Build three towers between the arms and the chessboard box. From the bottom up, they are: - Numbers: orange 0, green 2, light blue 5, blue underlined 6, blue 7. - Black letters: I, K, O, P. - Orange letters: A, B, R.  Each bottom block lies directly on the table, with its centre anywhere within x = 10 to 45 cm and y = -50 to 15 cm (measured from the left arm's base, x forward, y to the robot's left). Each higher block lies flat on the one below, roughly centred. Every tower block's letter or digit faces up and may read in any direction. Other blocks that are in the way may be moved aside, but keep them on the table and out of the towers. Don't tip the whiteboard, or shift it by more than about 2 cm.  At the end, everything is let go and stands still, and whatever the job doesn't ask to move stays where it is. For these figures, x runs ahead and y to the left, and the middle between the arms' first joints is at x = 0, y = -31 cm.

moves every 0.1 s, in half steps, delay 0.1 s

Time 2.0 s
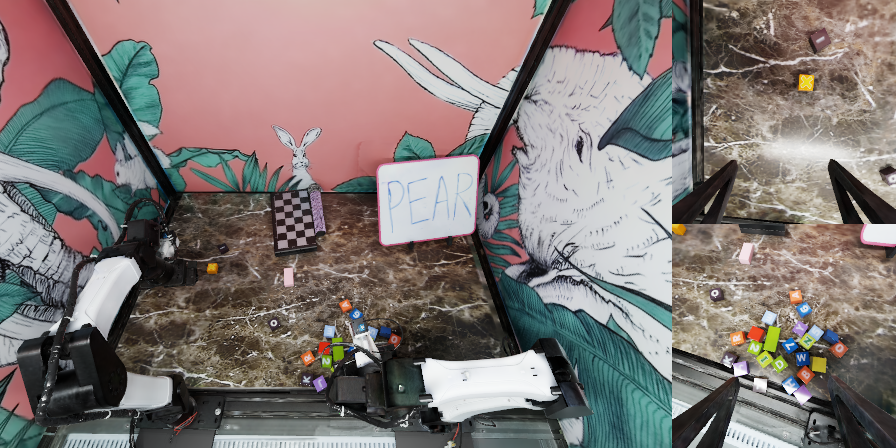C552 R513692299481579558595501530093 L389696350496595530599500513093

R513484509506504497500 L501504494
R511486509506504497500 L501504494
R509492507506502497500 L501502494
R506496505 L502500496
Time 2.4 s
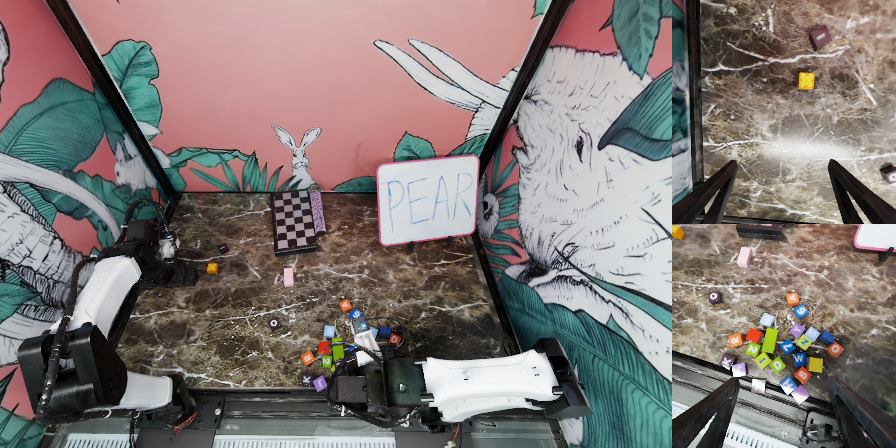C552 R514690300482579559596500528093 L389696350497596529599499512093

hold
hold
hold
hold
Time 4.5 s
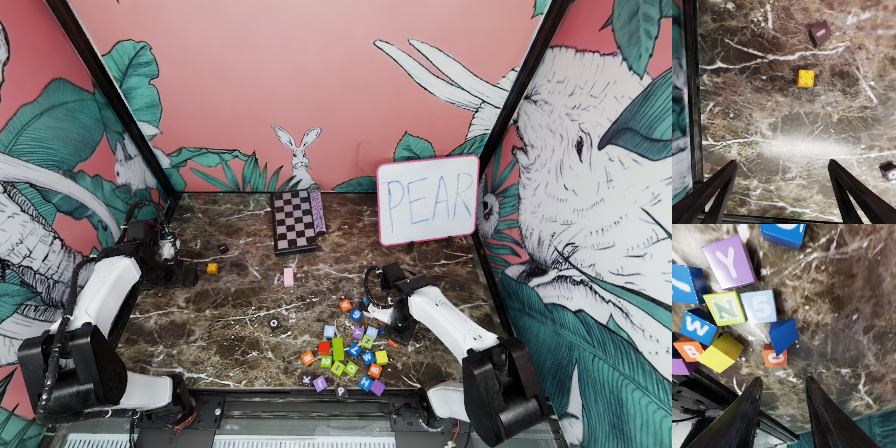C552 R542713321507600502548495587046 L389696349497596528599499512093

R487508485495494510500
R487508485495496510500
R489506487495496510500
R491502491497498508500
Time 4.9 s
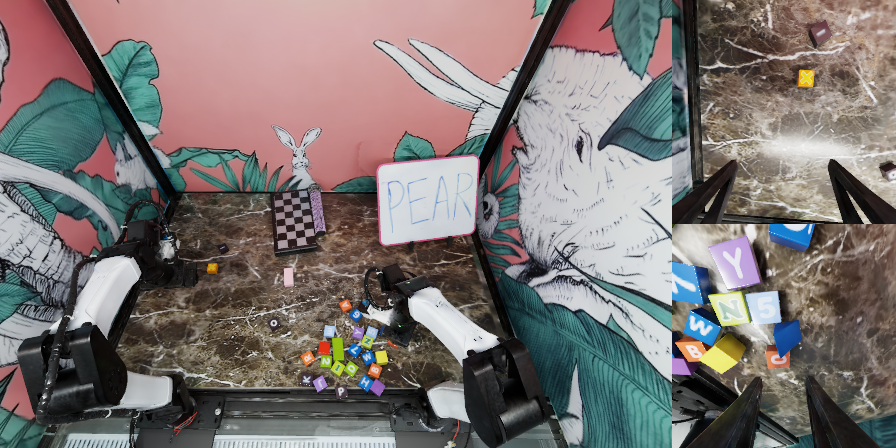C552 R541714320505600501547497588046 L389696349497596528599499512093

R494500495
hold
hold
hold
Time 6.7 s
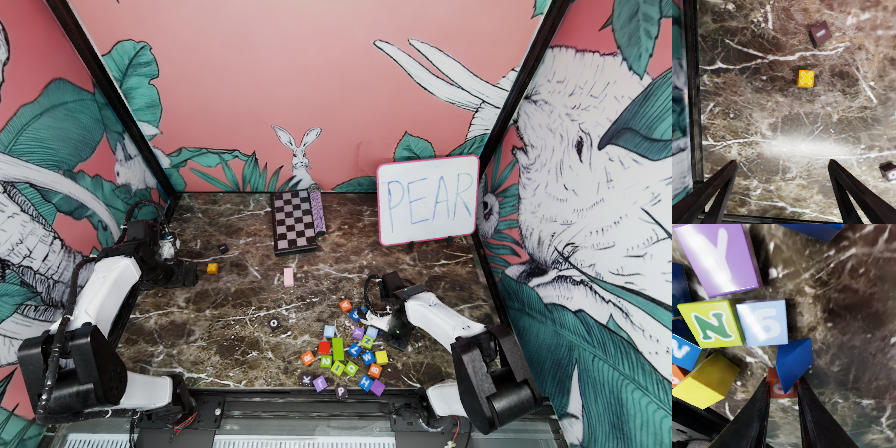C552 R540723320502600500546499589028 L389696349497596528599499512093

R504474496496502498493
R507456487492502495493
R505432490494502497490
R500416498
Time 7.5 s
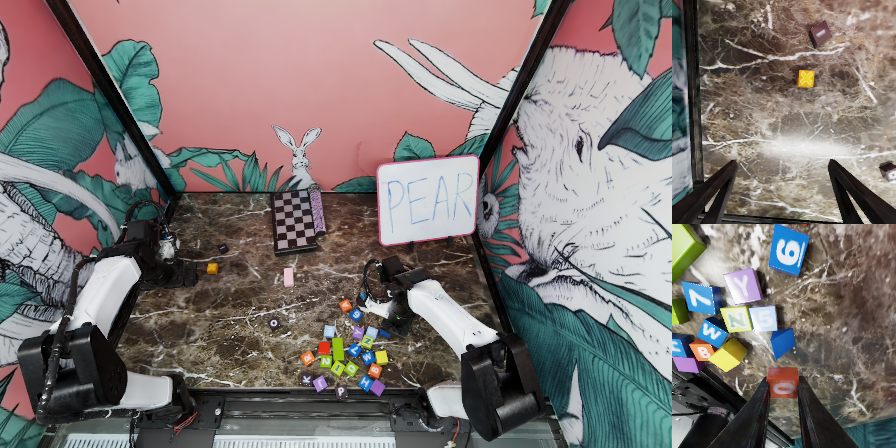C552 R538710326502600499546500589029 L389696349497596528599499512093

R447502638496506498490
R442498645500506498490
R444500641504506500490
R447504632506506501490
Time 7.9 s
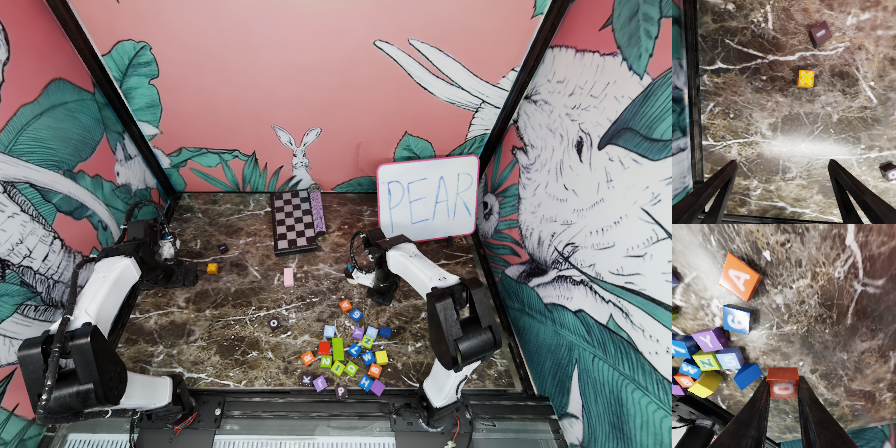C552 R529711350502600500547499588029 L389696349497596528599499512093

R461520595504506500490
R471532568504504500490
R488540523498504498490
R498540500494504497490
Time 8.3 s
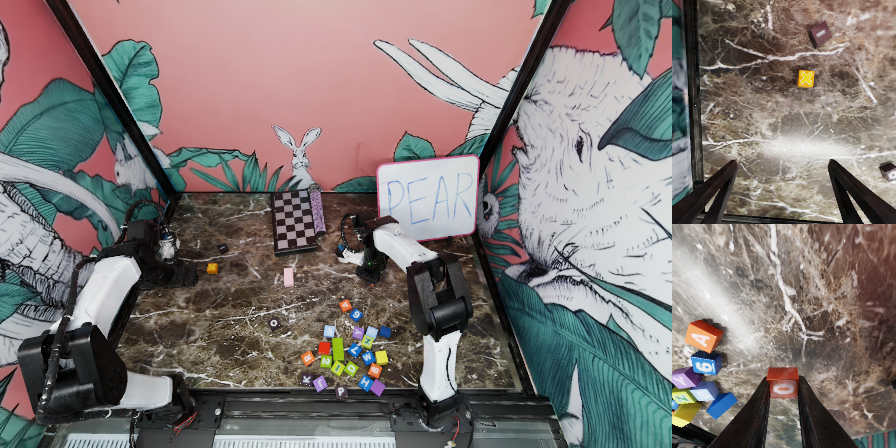C552 R524715362501600502548498588029 L389696349497596528599499512093

R498528496494504497490
R501524492494504497490
R498518496496504498490
R498518496496504498490
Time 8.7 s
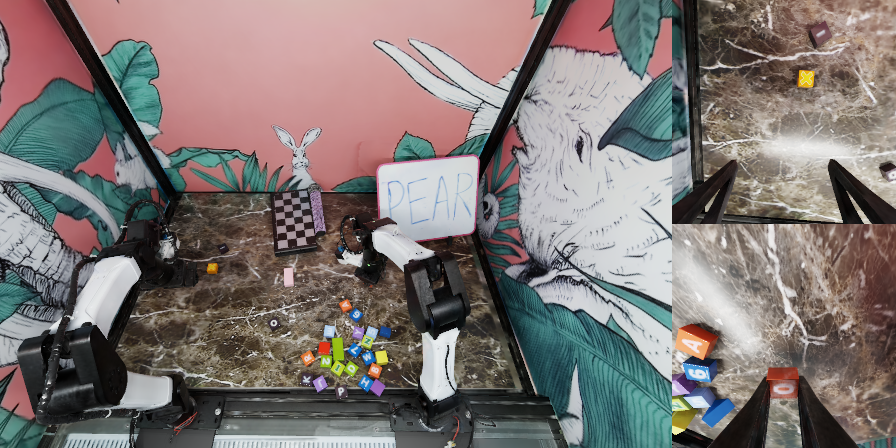C552 R524716362501600502548498588029 L389696349497596528599499512093

R498516496
R498516498
R498514496
R500512498
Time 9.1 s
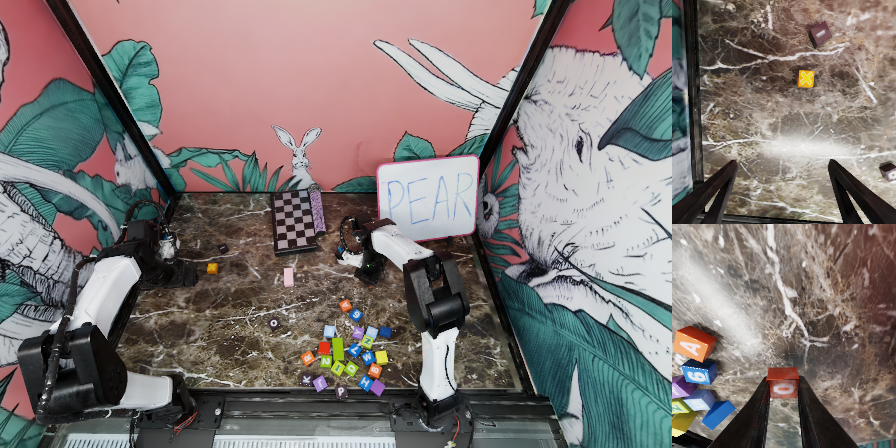C552 R524717362502600501549498587029 L389696349497596528599499512093

R500504498
hold
hold
hold
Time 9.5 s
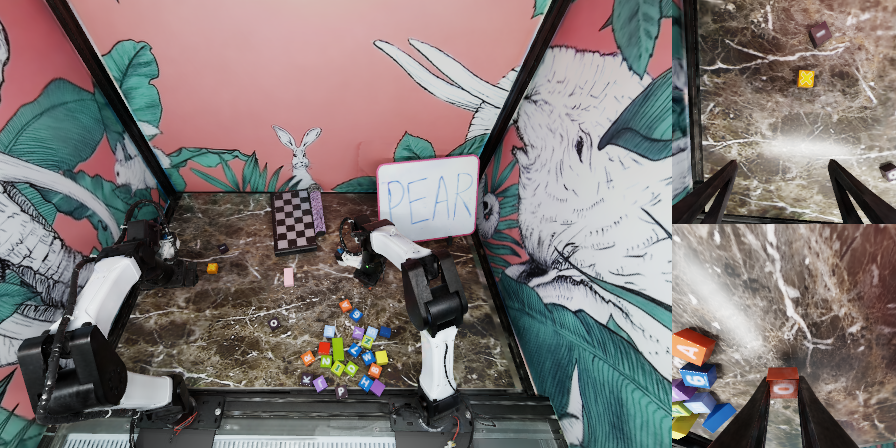C552 R524718362502600500549499587029 L389696349497596528599499512093

R500512504500496498490
R497522508502494498490
R499530506
R502532502500496498490
R504524502
R502516504
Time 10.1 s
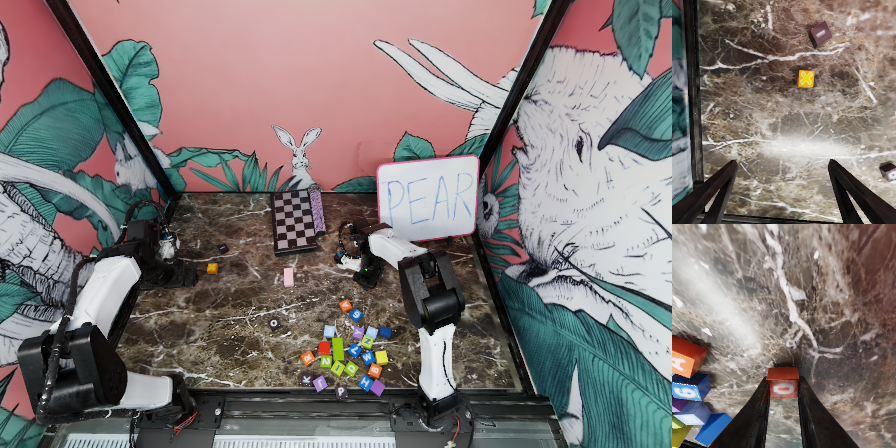C552 R523722361503600499549500587029 L389696349497596528599499512093

R502508504500496500514
R502506502500496500513
R501494508504496500509
R499478512506496503500
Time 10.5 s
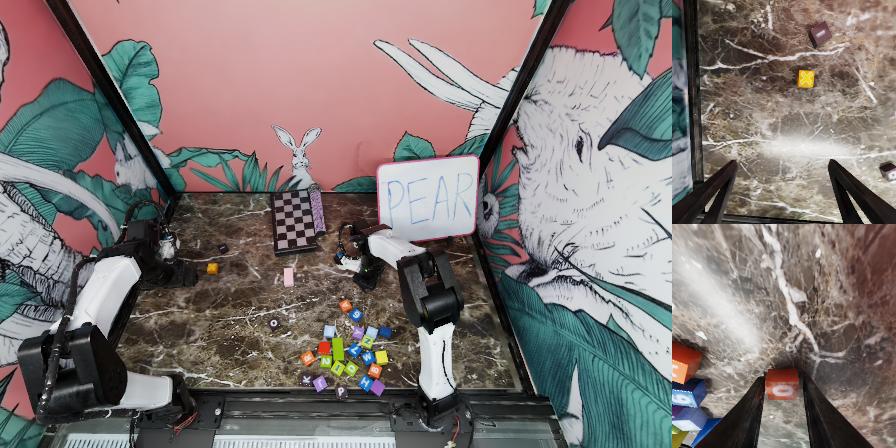C552 R523724362503600499549499587041 L389696349497596528599499512093

R501454506
R502430498504498500500
R489402487506496501508
R476378480510494503508
R450392435510484503500
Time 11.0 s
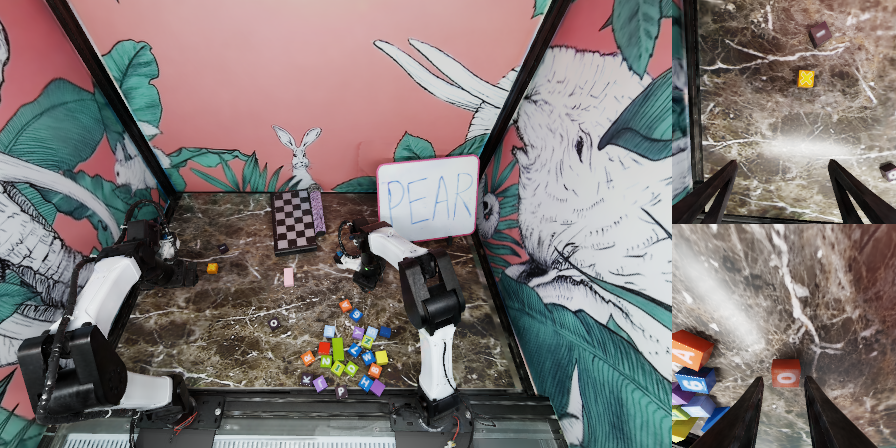C552 R522716360503600499548499588048 L389696349497596528599499512093

R432416393506478503500
R421452362502472502500
R417478355500472500500
R421488360502474502500
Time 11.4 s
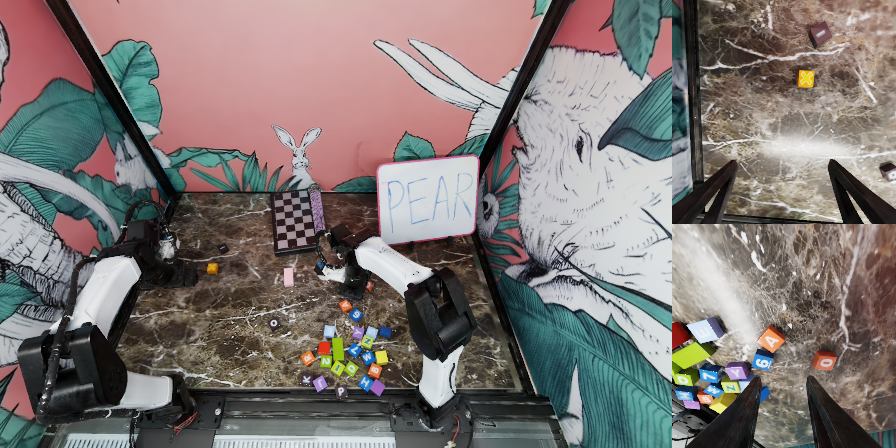C552 R508708340502600501531498595048 L389696349497596528599499512093

R420488366504476502500
R425482384505478507500
R427480403507480509500
R448496437505486507500
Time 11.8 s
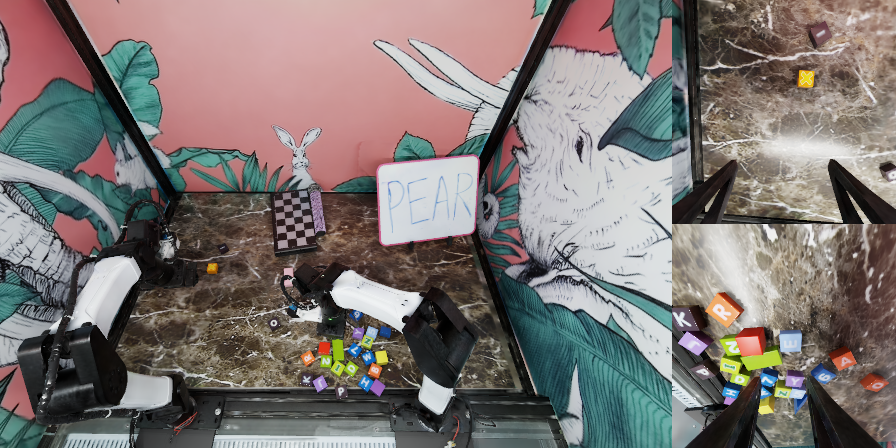C552 R495709318503600500513499599048 L389696349497596528599499512093

R466510459502492502500
R488516483
R498520498500502500500
R504514502
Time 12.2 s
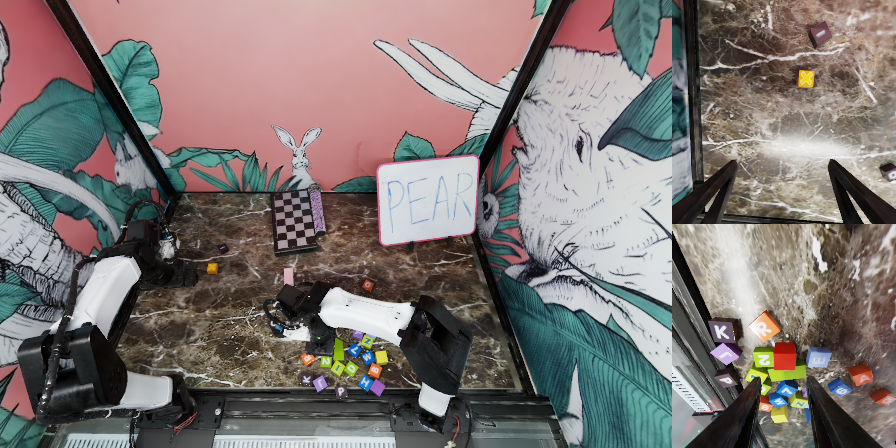C552 R491711311503600501508499600048 L389696349497596528599499512093

R499506506
R497500506
R497498506
R499498506
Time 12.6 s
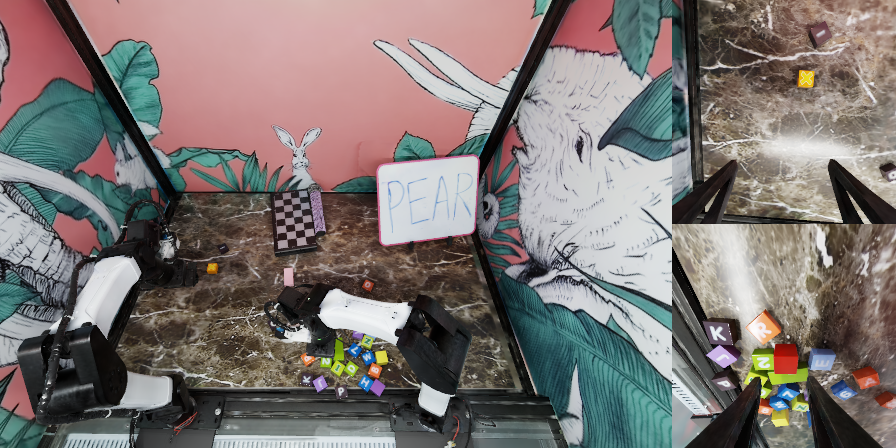C552 R491712311503600501509499600048 L389696349497596528599499512093

R500498504
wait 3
R497512508
R497526512502502502500
R499538510
R501544506
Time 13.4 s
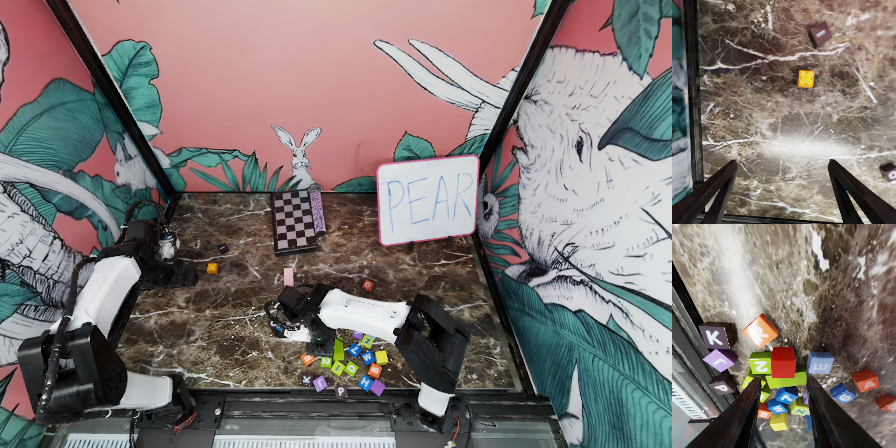C552 R491715312502600501510499600048 L389696349497596528599499512093

R500538502
R500532504502500500500
R500522502
R500514502500500498500
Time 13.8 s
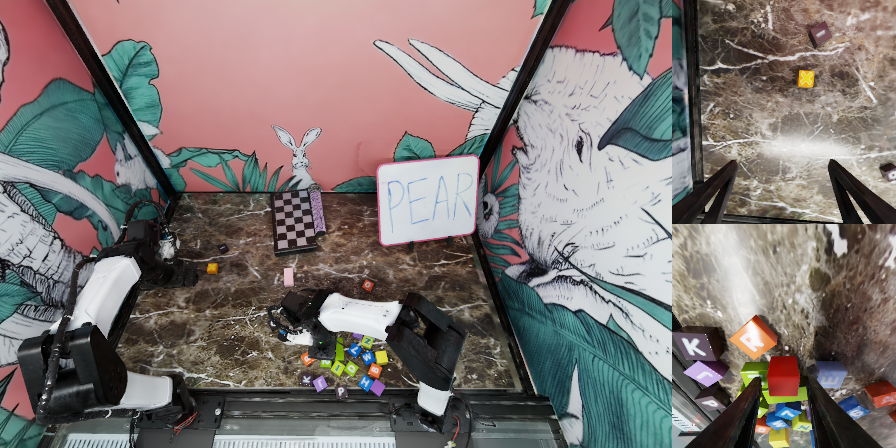C552 R492720312503600501510499600048 L389696349497596528599499512093

R502508502500500498472
R502506502500500498472
R498496504502500500485
R493488505502500502492
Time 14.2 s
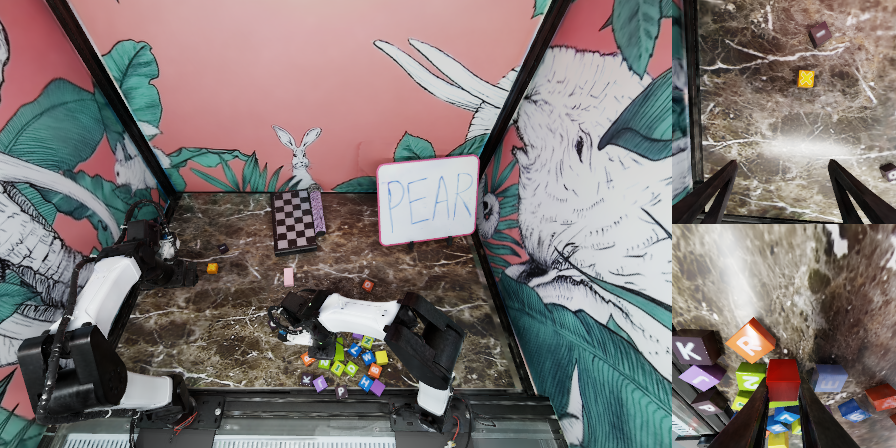C552 R492720312502600501510499600029 L389696349497596528599499512093

R502468500500498500492
R511448495498496496491
R507432511497492494490
R499424526497492494490
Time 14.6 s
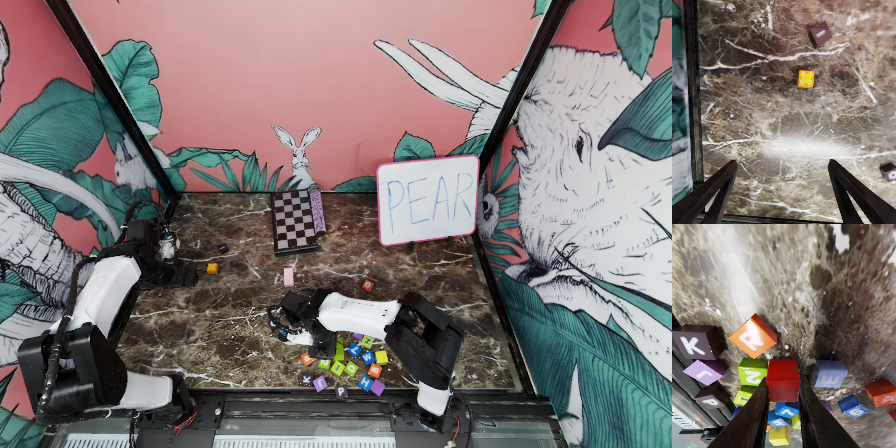C552 R492717312505600500509500600029 L389696349497596528599499512093

R482436567498492498490
R475458594498494498490
R470484606498494498490
R466494603502494500490
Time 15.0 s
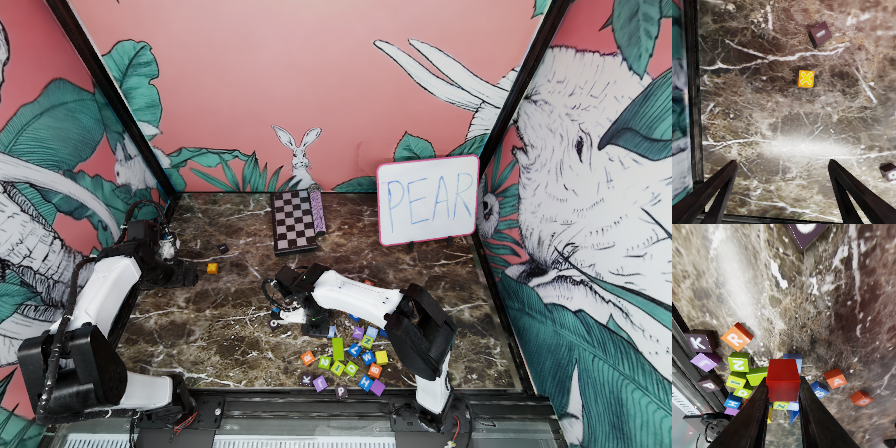C552 R486709327502600501511499599029 L389696349497596528599499512093

R469506575504494504490
R473518554506494505490
R492530517500494500490
R500532498496496496490
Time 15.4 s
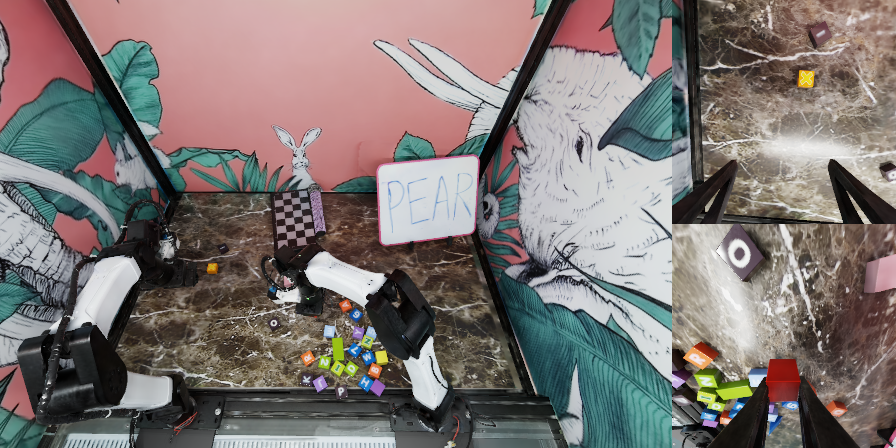C552 R482713337501600502511498599029 L389696349497596528599499512093

R503520494
R505514494
R502508496
R500506498
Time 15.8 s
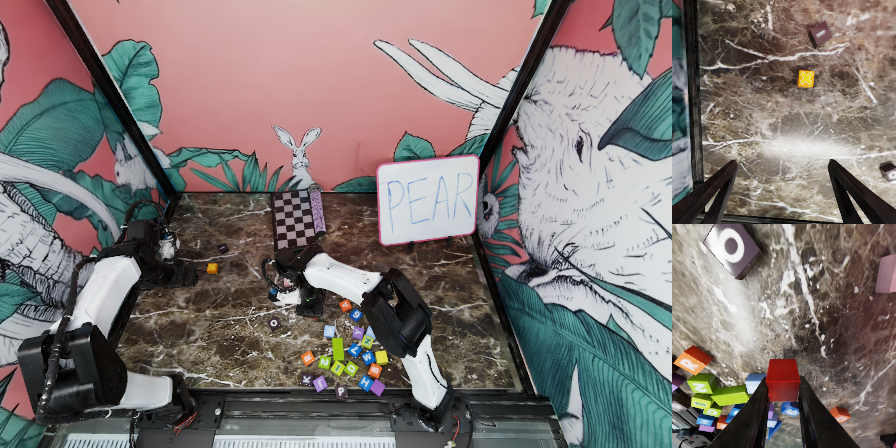C552 R483714336502600501511499599029 L389696349497596528599499512093

R500506498
R500506498
R500506498
hold
hold
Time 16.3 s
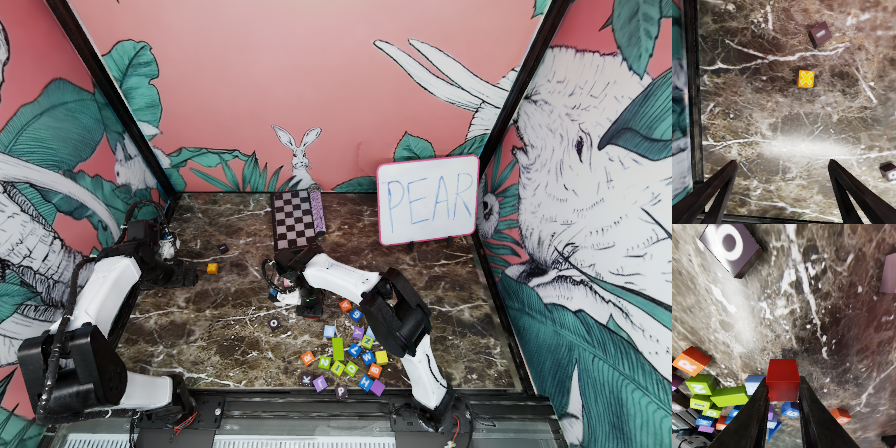C552 R483715336503600501511499599029 L389696349497596528599499512093

hold
hold
R500510504502498502490
R499522510502496502490
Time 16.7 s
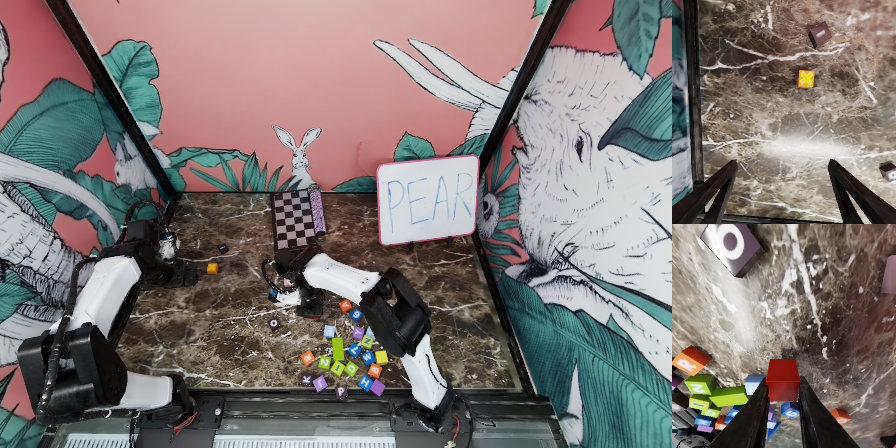C552 R483715336503600501510499600029 L389696349497596528599499512093

R499528508
R499530506
R502522504
R504516502500502500490
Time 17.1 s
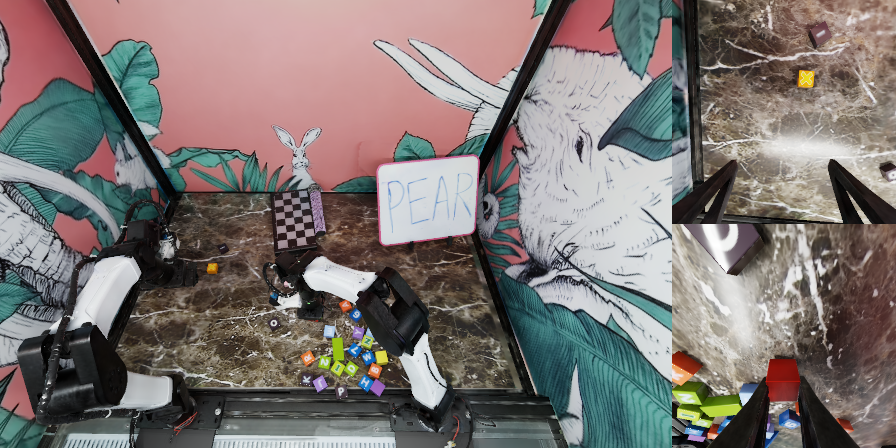C552 R483720336503600501508499600029 L389696349497596528599499512093

R502506504500502500514
R502502504500502500513
R497490508502502502509
R493474511505502507500
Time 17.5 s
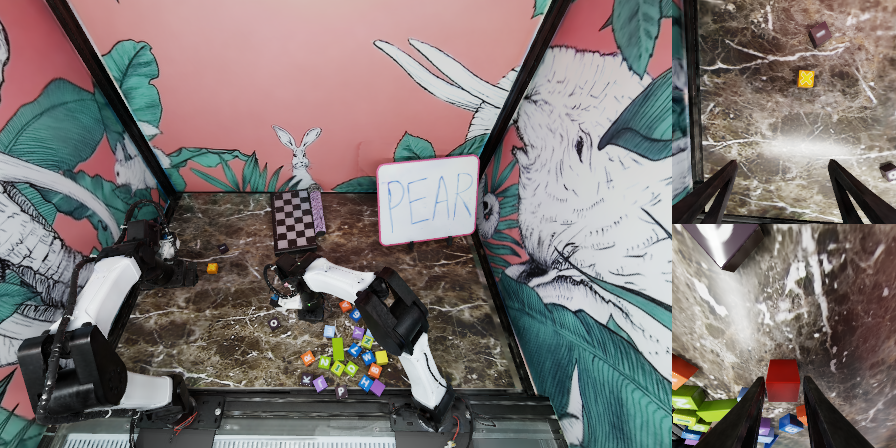C552 R483721336503600501507499600041 L389696349497596528599499512093

R495450506505504507500
R496426502505506507500
R500408482505512507500
R501398464509518511500
R516416415507524511500
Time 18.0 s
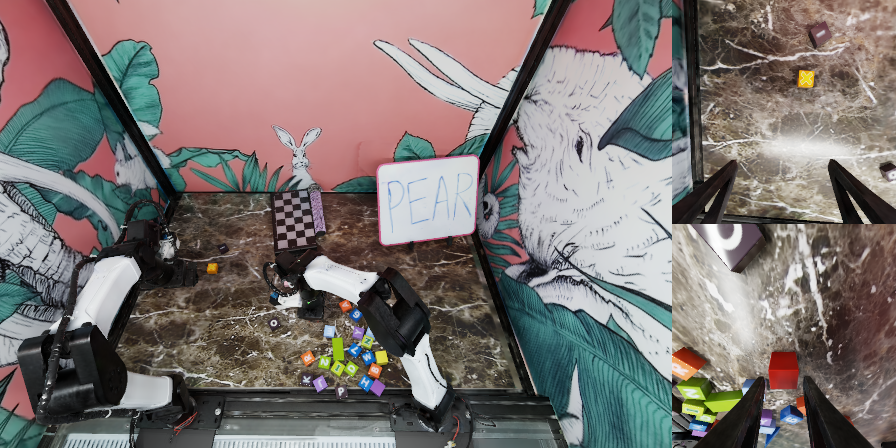C552 R483714335502600502511498599041 L389696349497596528599499512093

R526446372505528511500
R538478353501526506500
R533490365501524506500
R519498411503520506500
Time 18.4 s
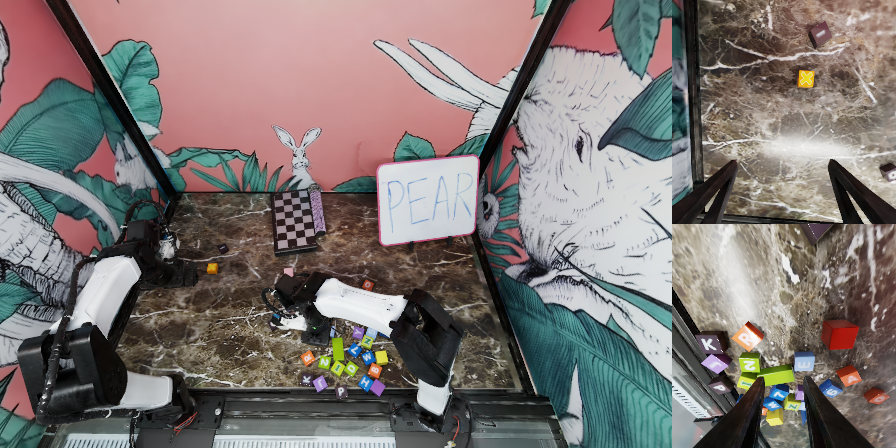C552 R489710314502600501516498599041 L389696349497596528599499512093

R507504444503514508500
R500514478502512504500
R503522492502508500500
R498510500502508502500
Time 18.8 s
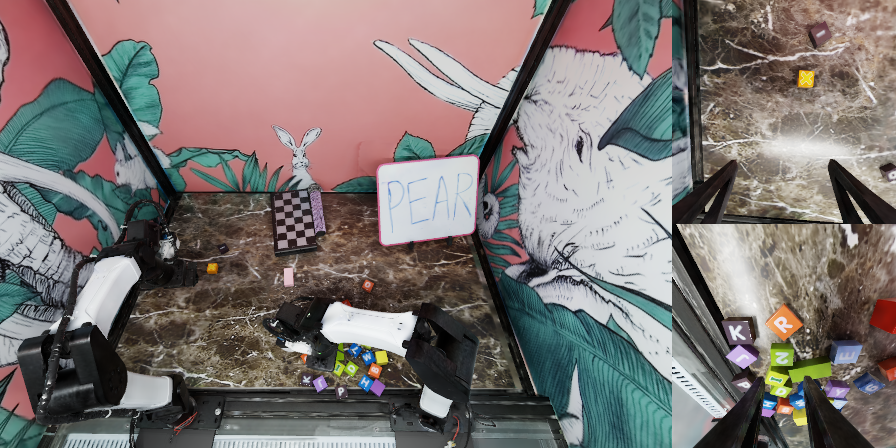C552 R493713304504600501519499598041 L389696349497596528599499512093

R498506502502506502500
R496500502502506502500
hold
hold
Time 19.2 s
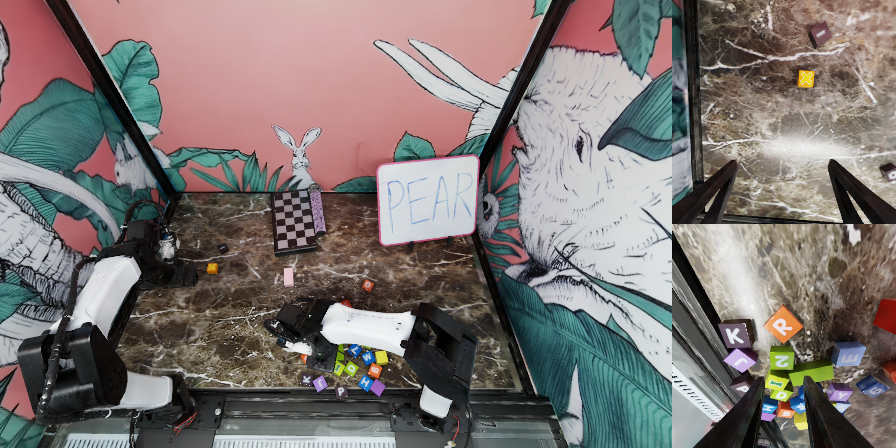C552 R492714304503600501520499598041 L389696349497596528599499512093

hold
R492512501
R486526503504502504500
R488540501
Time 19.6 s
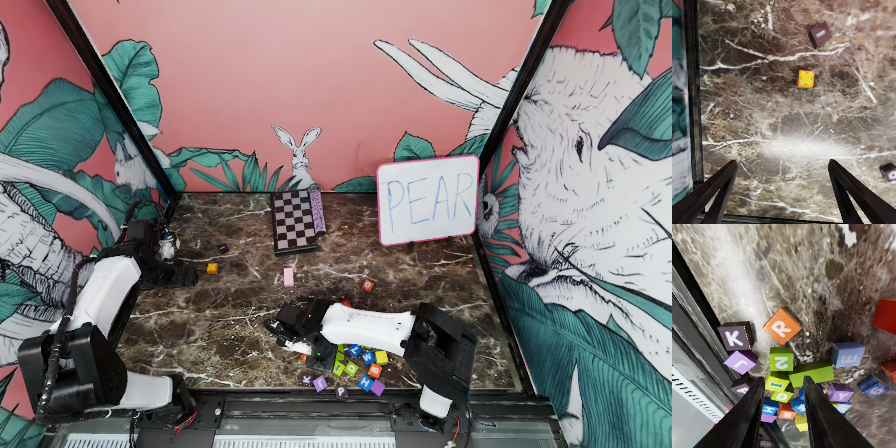C552 R492716304502600501522498598041 L389696349497596528599499512093

R494544499
R496536502502500502500
R496530502500500502500
R496520502
